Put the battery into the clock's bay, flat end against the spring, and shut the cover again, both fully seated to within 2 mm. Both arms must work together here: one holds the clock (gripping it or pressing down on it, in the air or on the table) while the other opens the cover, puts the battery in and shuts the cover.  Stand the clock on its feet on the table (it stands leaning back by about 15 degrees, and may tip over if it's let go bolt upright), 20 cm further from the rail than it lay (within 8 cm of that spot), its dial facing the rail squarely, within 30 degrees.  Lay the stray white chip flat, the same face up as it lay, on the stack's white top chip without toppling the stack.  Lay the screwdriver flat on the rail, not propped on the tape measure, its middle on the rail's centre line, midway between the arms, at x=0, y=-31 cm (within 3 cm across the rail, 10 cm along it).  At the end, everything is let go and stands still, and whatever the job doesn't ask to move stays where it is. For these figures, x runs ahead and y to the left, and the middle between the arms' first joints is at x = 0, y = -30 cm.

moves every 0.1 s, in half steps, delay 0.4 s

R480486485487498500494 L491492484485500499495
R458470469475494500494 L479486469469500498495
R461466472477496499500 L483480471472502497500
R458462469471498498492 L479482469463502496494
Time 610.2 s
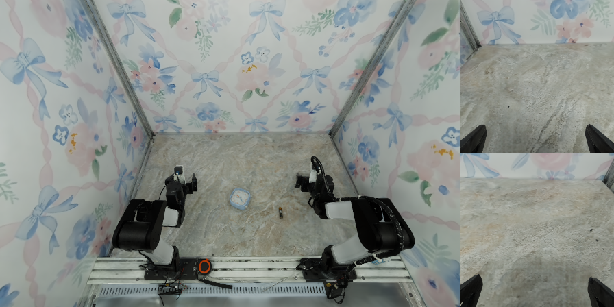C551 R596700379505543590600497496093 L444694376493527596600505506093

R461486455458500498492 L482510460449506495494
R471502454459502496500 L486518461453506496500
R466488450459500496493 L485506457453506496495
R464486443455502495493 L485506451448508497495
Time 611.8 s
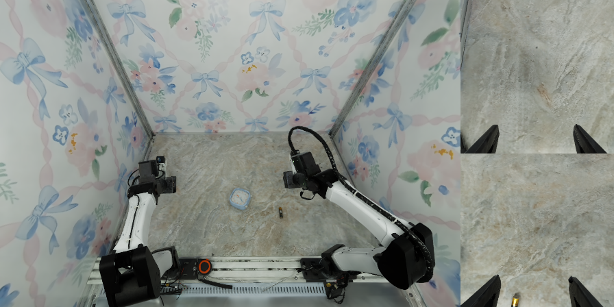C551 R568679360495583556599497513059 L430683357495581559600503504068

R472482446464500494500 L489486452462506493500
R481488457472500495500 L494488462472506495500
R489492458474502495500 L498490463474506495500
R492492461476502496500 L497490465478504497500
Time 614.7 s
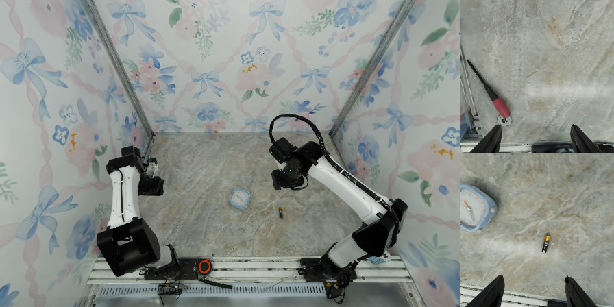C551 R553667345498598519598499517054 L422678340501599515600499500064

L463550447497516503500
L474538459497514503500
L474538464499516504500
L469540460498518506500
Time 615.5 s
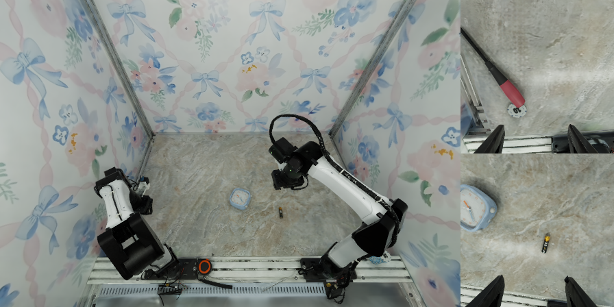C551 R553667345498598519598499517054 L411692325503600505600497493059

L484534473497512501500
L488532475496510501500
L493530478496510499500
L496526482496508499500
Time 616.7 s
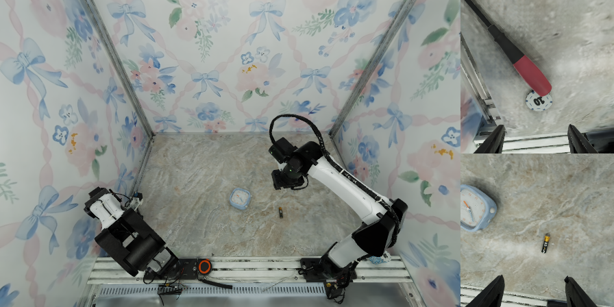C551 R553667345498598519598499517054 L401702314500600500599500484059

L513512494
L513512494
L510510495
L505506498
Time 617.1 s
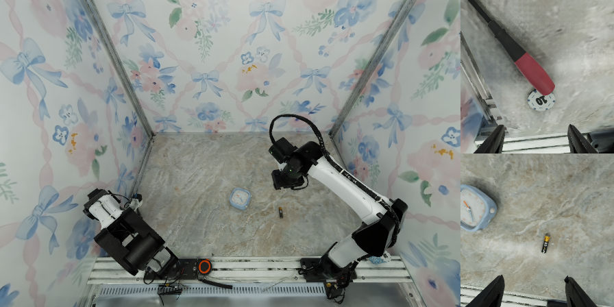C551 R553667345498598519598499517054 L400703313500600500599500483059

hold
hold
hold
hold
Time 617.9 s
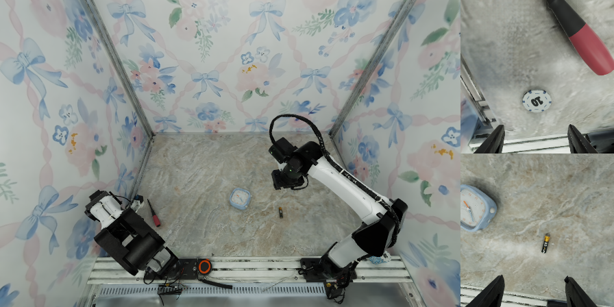C551 R553667345498598519598499517054 L401705312502600499598498483059

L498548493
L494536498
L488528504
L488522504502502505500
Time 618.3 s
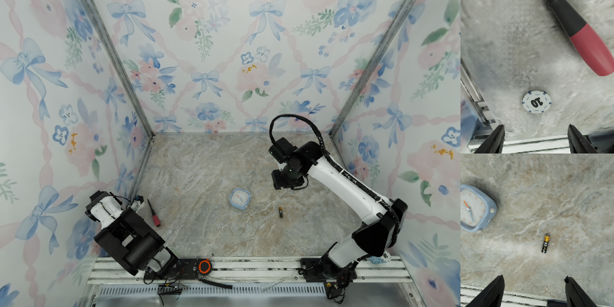C551 R553667345498598519598499517054 L401706312502600499598498483059

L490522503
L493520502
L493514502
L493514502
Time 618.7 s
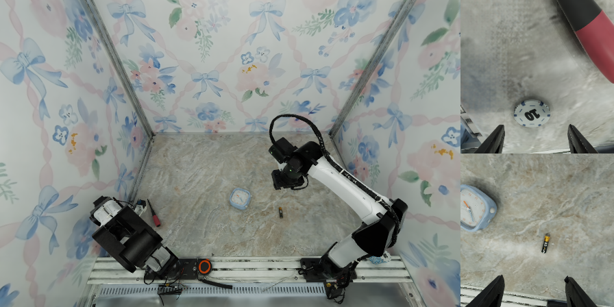C551 R553667345498598519598499517054 L402712310503600498598497483059

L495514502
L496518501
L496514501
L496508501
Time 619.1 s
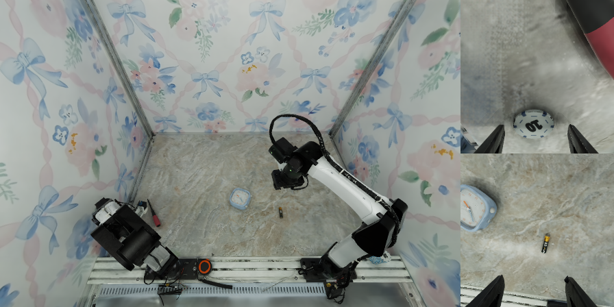C551 R553667345498598519598499517054 L401716310503600499598497482059

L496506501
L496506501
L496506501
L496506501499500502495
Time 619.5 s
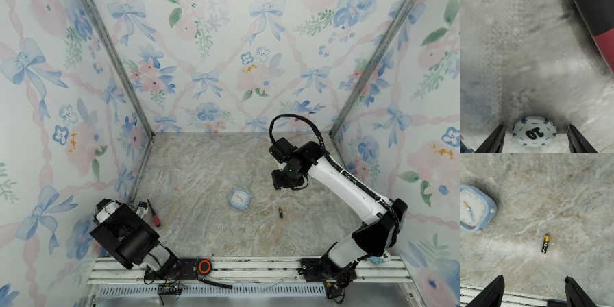C551 R553667345498598519598499517054 L401717310502600499598497482059

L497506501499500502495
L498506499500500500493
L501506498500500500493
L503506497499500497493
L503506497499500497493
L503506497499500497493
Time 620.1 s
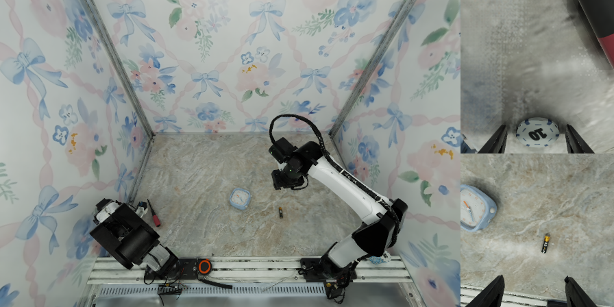C551 R553667345498598519598499517054 L401717311501600499598499482053

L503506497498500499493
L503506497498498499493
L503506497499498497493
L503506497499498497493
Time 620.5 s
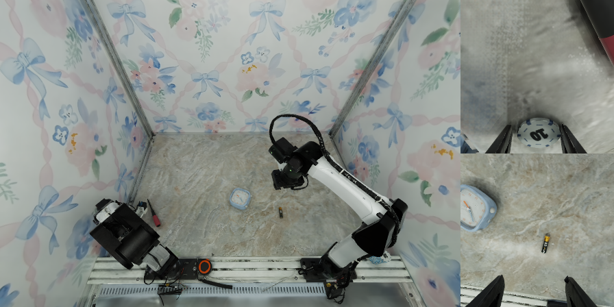C551 R553667345498598519598499517054 L400717311501600500598499482043

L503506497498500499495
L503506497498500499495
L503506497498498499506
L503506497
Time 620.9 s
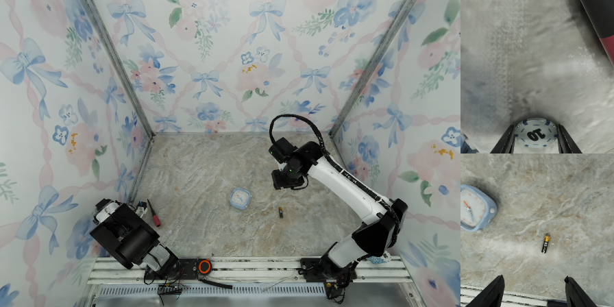C551 R553667345498598519598499517054 L400717311501600500598499482039

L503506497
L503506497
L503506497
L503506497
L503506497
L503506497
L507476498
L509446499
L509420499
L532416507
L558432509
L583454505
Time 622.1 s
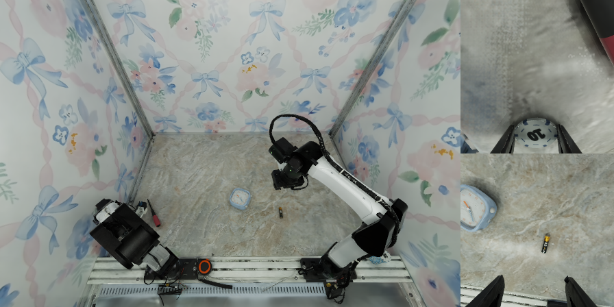C551 R553667345498598519598499517054 L401717310502600499598498482039

L592472502498494495500
L596484499496490494500
L596490499497490497500
L594490503499488497500
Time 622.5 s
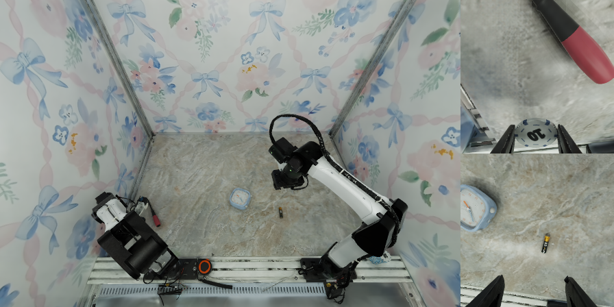C551 R553667345498598519598499517054 L405707313499600501598501480039

L592490504498486499500
L589490505498484499500
L587490505498482499500
L586490502500480500500
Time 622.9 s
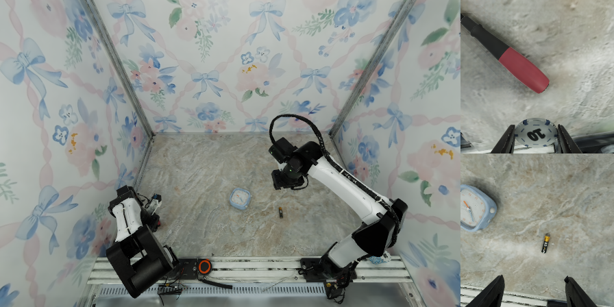C551 R553667345498598519598499517054 L420706314501600500597499476039

L583490503500480500500
L583492503500478500500
L583492505500478500500
L582492509502478501500
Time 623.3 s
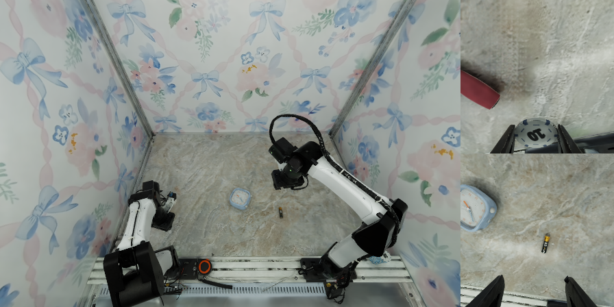C551 R553667345498598519598499517054 L435705317501600499596499474039

L584490514502478501500
L586486521504478501500
L587482530508480501500
L586490532509480499500
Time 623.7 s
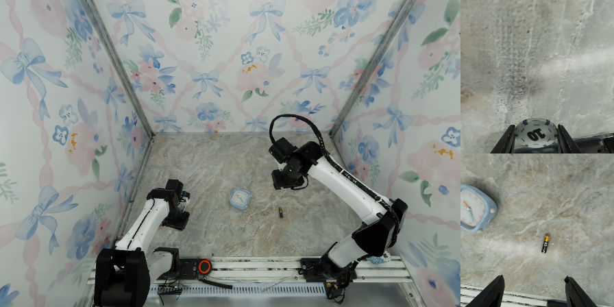C551 R553667345498598519598499517054 L449705317501600498596498474039

L586500532509482499500
L579504529509482499500
L554528527510484497500
L534548524512486496500
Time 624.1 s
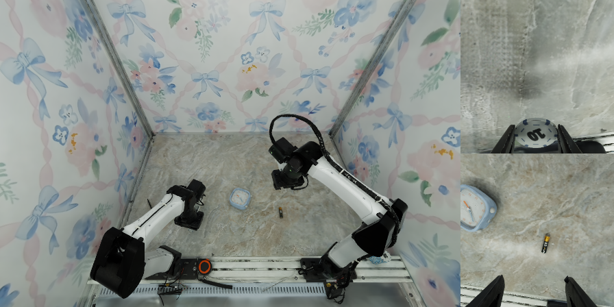C551 R553667345498598519598499517054 L463706317499600495597499475039

L517542518510488497500
L510530514507492498500
L511516517510494497500
L509506516508494496500
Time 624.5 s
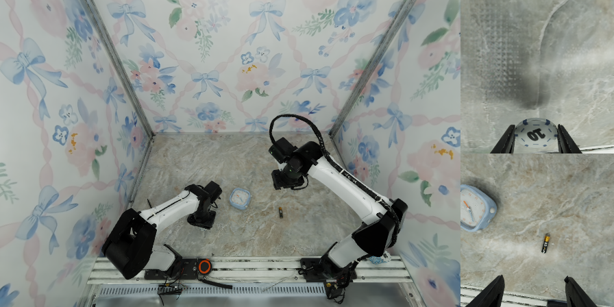C551 R553667345498598519598499517054 L473710319499600495598500478039

L506502508504496499500
R479510480503492503500 L504498508
R459518460507484504500 L502496505
R443526444509480505500 L502494505
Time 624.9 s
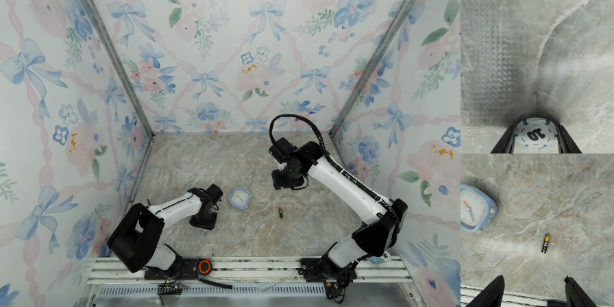C551 R553667345498598519598499517054 L474716320500600497598499481039

R459514460510488508500 L502494505
R459510467513490511500 L501494504504496501514
R455512465515490512500 L501494504504498501514
R446520454515486512500 L501494504504498501509
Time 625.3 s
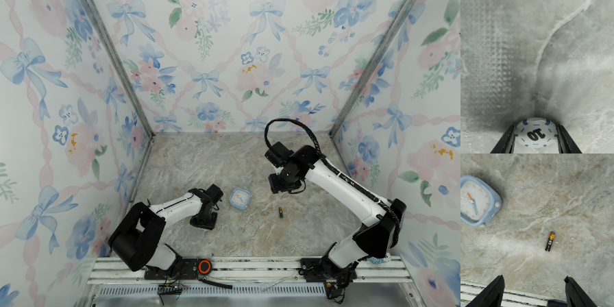C551 R549670340497598518597498524054 L475717320500600497598499481039

R454512467513490511500 L501494504
R455512472513492511504 L501466504
R449512470515490512500 L501438504
R443518457515486512500 L501412504
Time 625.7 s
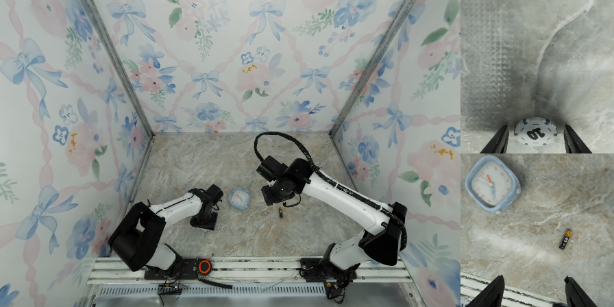C551 R541673332493598521594499535054 L475717320500600497598499483051

R455512465513490511500 L494432498
R455510470513492513500 L468450489495492502500
R450512468514490513500 L444464485492484506500
R442518459514486513500 L429456490492480504500
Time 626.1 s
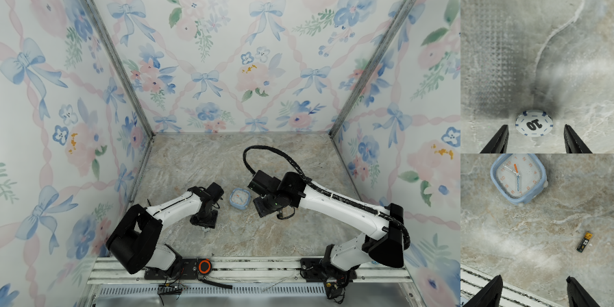C551 R533677325489596524590499544057 L476712322501600500599499483051

R454514467511490512500 L449462495496486501500
R453516471511492512505 L446476498496486501500
R446522467513490511505 L437492498496484501500
R438530458514486509500 L422498501496478501500
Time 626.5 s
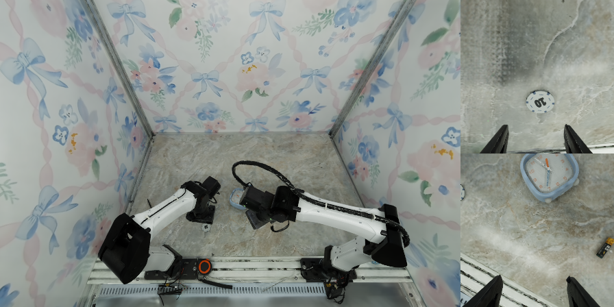C551 R525680317484595528585499553057 L472703323501600500599499489051

R450528466510490508500 L442500497498486499500
R447528475510492508500 L444506491496488499500
R440528477511490510500 L437508491494486498500
R428536471513486511500 L422508494496478499500
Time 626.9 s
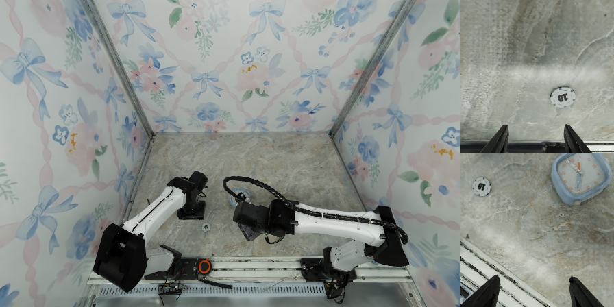C551 R518682309477592530579500561061 L462699324501600500600499503051

R443526476509488510500 L446508492496488499500
R442530501508492509500 L449508493496490499500
R437532525508496509500 L442508495497488497500
R423542535508494507500 L425508497497478497500
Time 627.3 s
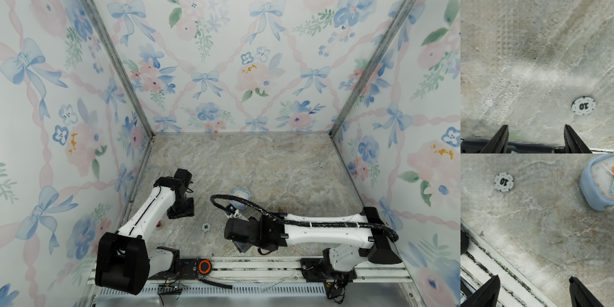C551 R509686303472591532574499567061 L451699326500600501598499518051

R436526531508496509500 L450508498497488497500
R436516539507496511500 L453508503497490497500
R434512549504498512500 L446506509499488497500
R427520559503498510500 L432504515501480498500
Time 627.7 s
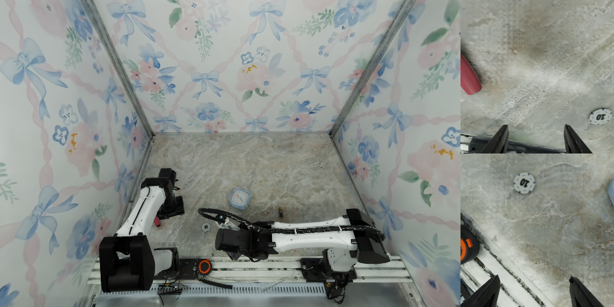C551 R501693300470590532570498572061 L440699326500600501595500531051

R441522548502498507500 L445500517503486497500
R452522536502496507500 L454500516505490498500
R456514529501496509500 L461500514504492499500
R454512529501496509500 L462502512503492499500
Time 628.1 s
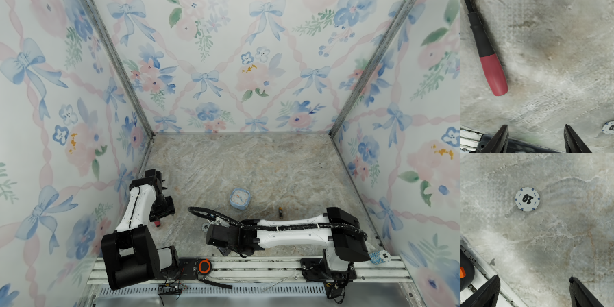C551 R493698306469589534569497572061 L431700325501600497590500543051

R458510530499498508500 L466502514503494499500
R464510526500498506500 L470500513503496499500
R469506521500498506500 L475500511503496499500
R473506518500498506500 L480500510
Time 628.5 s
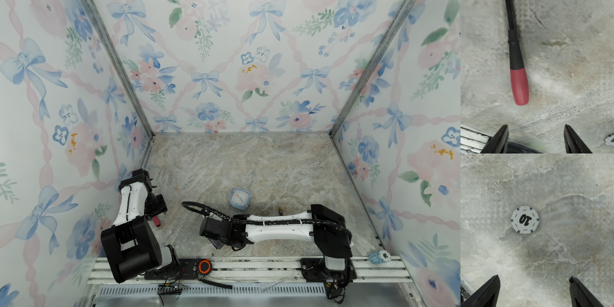C551 R487703312469589534569496572061 L423700326501600498586500552051

R475506517500498506500 L480502510503498499500
R475506517500498506500 L480502510503498499500
R475508519500498506500 L480502510503498499500
R478504516500498506500 L484500509
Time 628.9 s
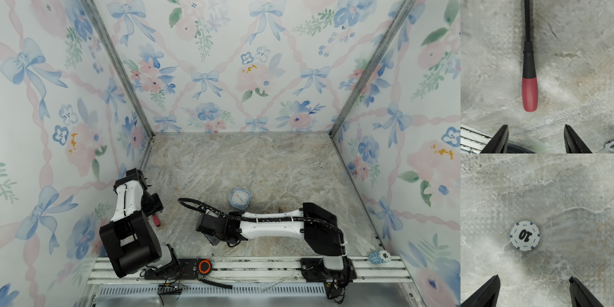C551 R484705315469589534569497572061 L419700327501600498583500556051

R481502512500498506500 L489500509
R484500509500498506500 L494502506
R485498507500498506500 L494502506
R487498508500498506500 L496502507
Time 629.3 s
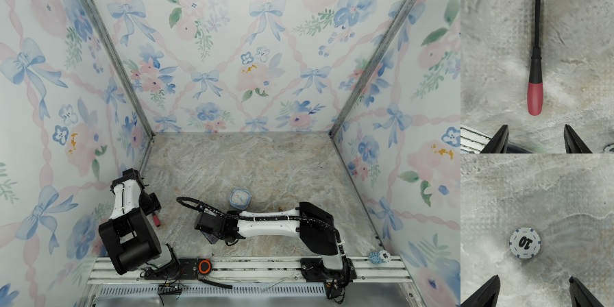C551 R482706316469589534569497572061 L417700327501600498581500558051

R487498508 L496502505
R489500507 L496502505
R492500504 L496500505
R496500501 L499500504
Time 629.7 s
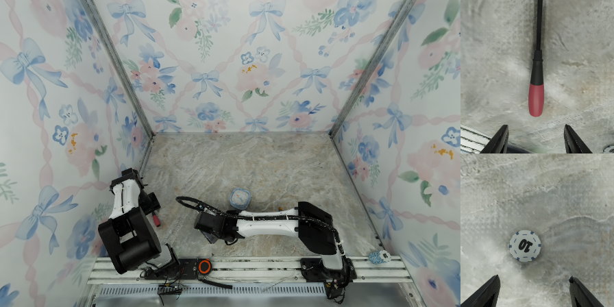C551 R481706317468588534569497572061 L416700328501600498581500559051

hold
hold
hold
hold
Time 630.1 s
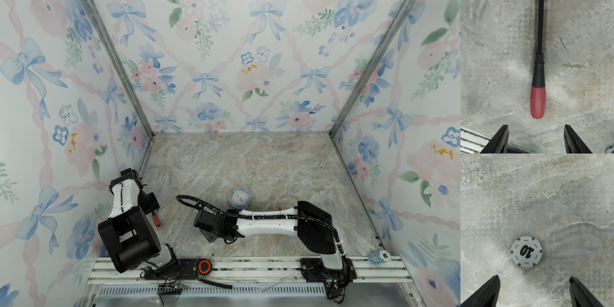C551 R480706318466588534569499573061 L415701328501600498582500558051

R485516506 L501524503
R473526510 L501542504501502498500
R471530511 L501548503
R475530511 L503550497
R480524510 L503542499
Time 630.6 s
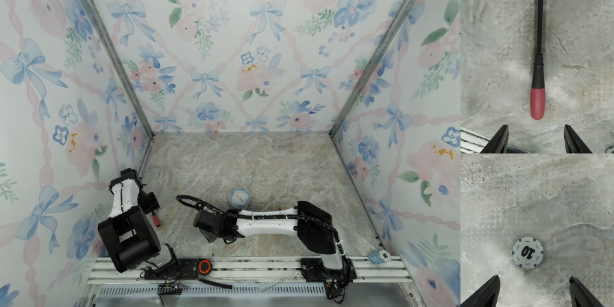C551 R480706318465588534568499573061 L415701328501600499582500557051

R478518507 L503538499
R485516506 L503536497
R494516504 L503532497
R497514501 L504528495
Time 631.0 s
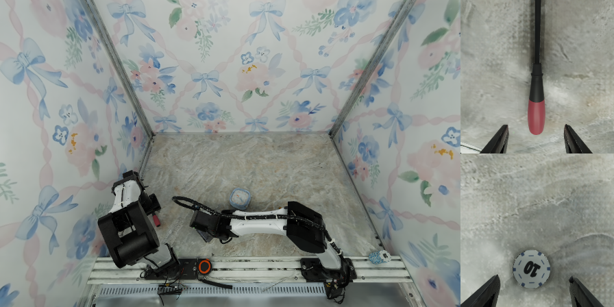C551 R475711319466588533568498573061 L415707329501600499582499557051

R499516502 L504526493
R502520501 L505528491
R506524500 L506528489
R509522499 L506524489
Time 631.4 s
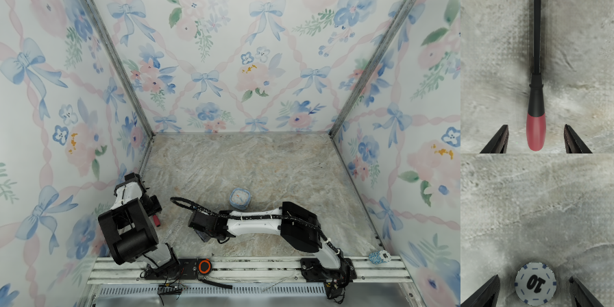C551 R473714320466588534568499573061 L414711330501600500582499557051

R511520499 L505516491
R513520498 L505512491
R514520496498500493500 L506510489
R516520497498500493495 L508510488496502499495
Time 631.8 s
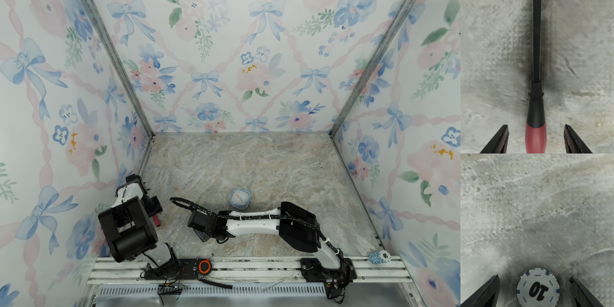C551 R472715320464587534568500573061 L414713330501600500582499557051

R516520497498500493495 L508510488496502499495
R516518497498500495492 L506510487496502499492
R511512498499500496492 L504506493498500499492
R507506498499500497492 L501502496500500500492
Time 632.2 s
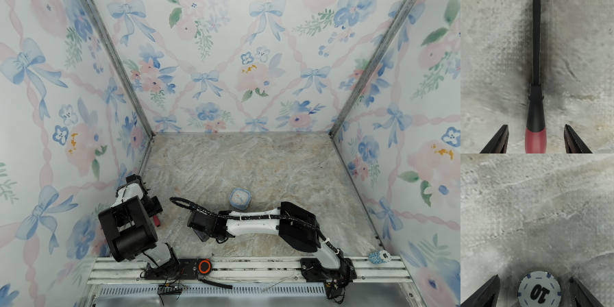C551 R471715321464587534568500573061 L414714331501600501582499557051

R509506499499502496492 L500500500500500500492
R508506501499502496492 L500500500500500500492
R508506501499502496492 L500498500500500500492
R508506501499502496492 L500498500500500500492
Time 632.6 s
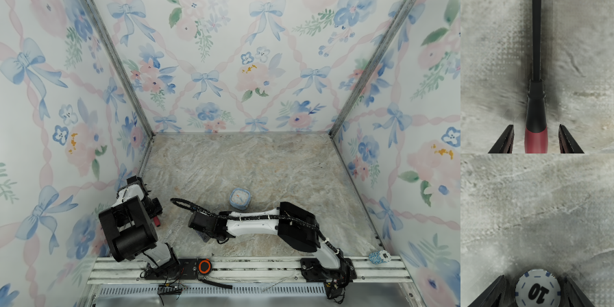C551 R472716320464587533568500573050 L415715329501600499583499556040

R508506501501502496492 L500498500500500500492
R508506501501502496492 L500498500500500500492
R508506501501500496495 L500500500500500500492
R508506501501500496495 L500500500500500500492
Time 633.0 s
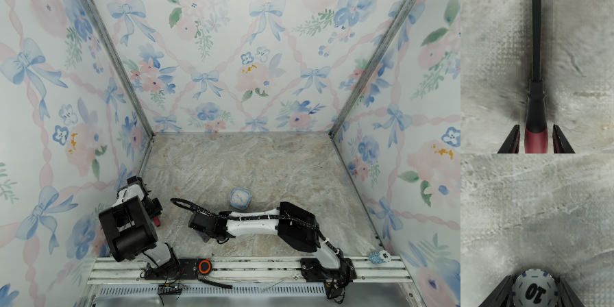C551 R472716320464587533568500573039 L415715329501600499583499556029

R506504500501500496506 L500500500500500500495
R506504500 L500498500500500500495
R504504501 L500500500500500500506
R504504501
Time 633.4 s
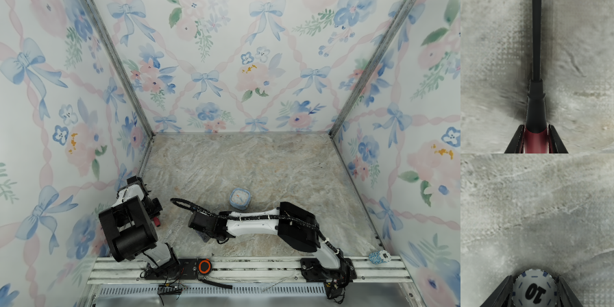C551 R472716320464587533568500573038 L415715329501600499583499556021

R504504499
R504504499
R504504499
R504504499
R504504499
R504504499
R504468499 L500454500
R506430500 L500408500
R531410502500508500500 L516378503502512501500
R549390506501516504500 L533370503502522501500
R559390512502524513500 L558412490498532499500
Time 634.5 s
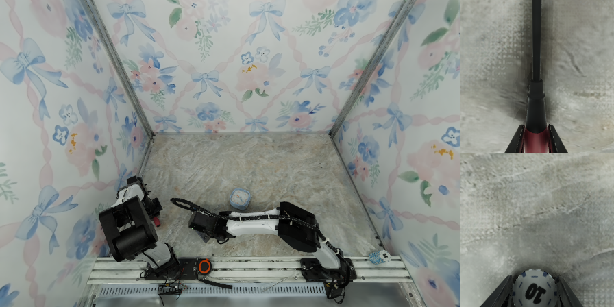C551 R472716320464587534568500573038 L415715329502600499583499556021

R564398518504528520500 L572450482491538495500
R549422517504526520500 L562476481491534495500
R549438517504528520500 L555482487494534498500
R547440516504528520500 L554480495500536500500
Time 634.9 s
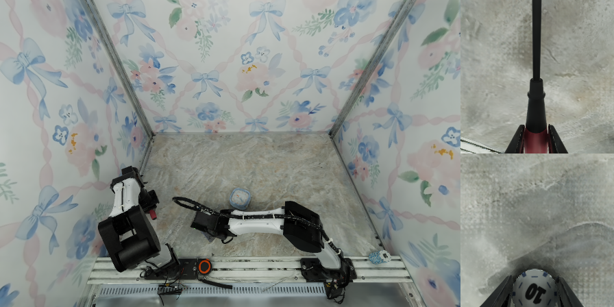C551 R481712320475591534570493571038 L416699332499600503586499551021

R542440514503526522500 L549480498502532501500
R542430519504528525500 L550482496502532501500
R544430519506528525500 L552484497500534500500
R541438516507526523500 L547486497500532500500
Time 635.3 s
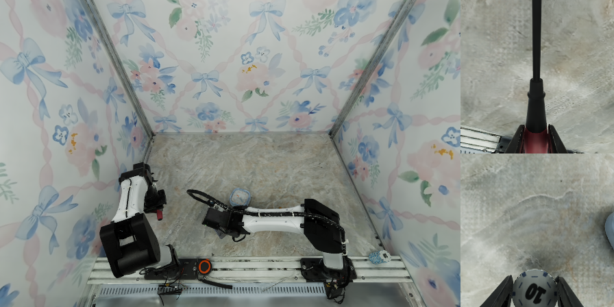C551 R495707321481591538579491561038 L426695330501600498594499533021

R547440516505526521500 L549484498502532501500
R551442518505528521500 L551482499502534501500
R545446517505526521500 L547480499504532501500
R549446517505528521500 L549480500504532501500
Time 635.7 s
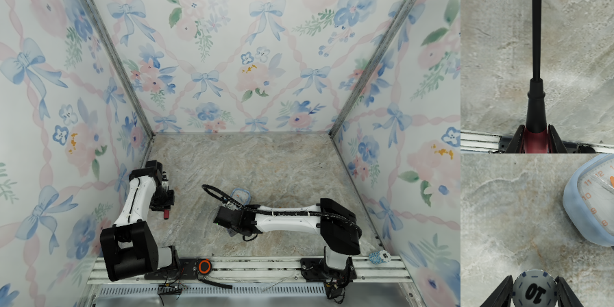C551 R507705323486590541586491550038 L435693331501600498599499515021

R551448518507528522500 L549478500504534499500
R545452516506526519500 L546478501506530500500
R552450516506526519500 L547478499506532500500
R556450517508528520500 L550478496506534500500
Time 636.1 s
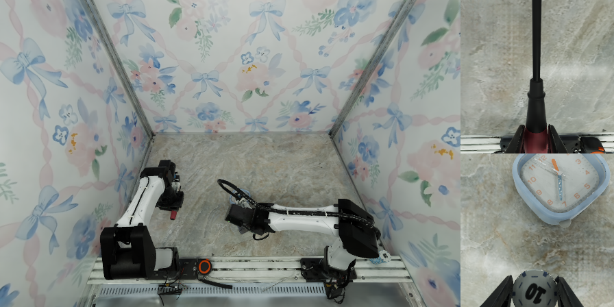C551 R518702324490590543592491539038 L443693330501600497600499496021

R552454516507524517500 L546480495504530499500
R556454517507526517500 L549480493506532500500
R557456518507526517500 L552482490504534499500
R552462516507524515500 L548482489507532498500
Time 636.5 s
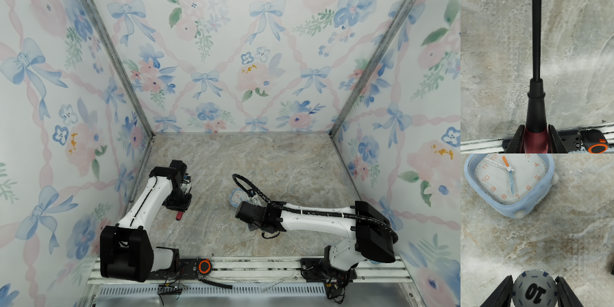C551 R530699326495589545596492527038 L451692329501600497598499478021

R556460515507526515500 L549482485507532498500
R558460516507526515500 L551484481505532498500
R554462516507524515500 L546486482504530499500
R559462514510524514500 L548488476504532499500
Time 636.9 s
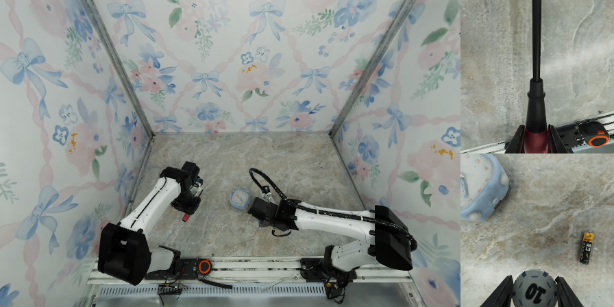C551 R542697327500589546599492514038 L460691327500600496591498460021

R562464515510526514500 L552490471504532499500
R554466514508522513500 L549490475505530498500
R560464516508524513500 L549494468505530498500
R562466515509524511500 L552496465505530498500
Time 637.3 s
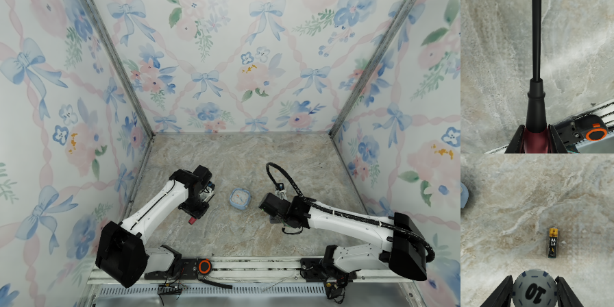C551 R553694329506589546600492501038 L468691323500600497583498444021

R554470514509520511500 L546498465503526499500
R557470511509520511500 L550502458503528499500
R561470513509520510500 L552506454503528499500
R553470512509516510500 L548506457503524499500
